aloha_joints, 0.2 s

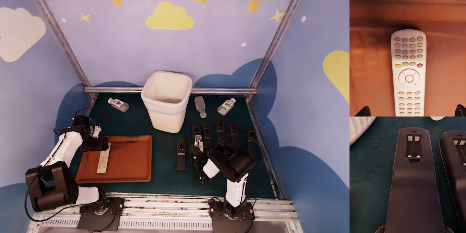R joints 40 108 22 53 34 19, 329 -162 17, 88 -2 -48, 0 -100 3, 48. L joints 17 78 54 -52 3 10, 261 375 106, 24 2 -97, 10 -100 1, 76. Camera -123 -55 895, 61 3 -79, 4 -100 -1
[0.301, 1.369, 0.940, -0.911, 0.060, 0.180, 0.81, 0.690, 1.889, 0.377, 0.927, 0.600, 0.332, 0.52]

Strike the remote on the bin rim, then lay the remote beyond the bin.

[0.301, 1.369, 0.940, -0.911, 0.060, 0.180, 0.81, 0.685, 1.891, 0.364, 0.927, 0.568, 0.344, 0.46]
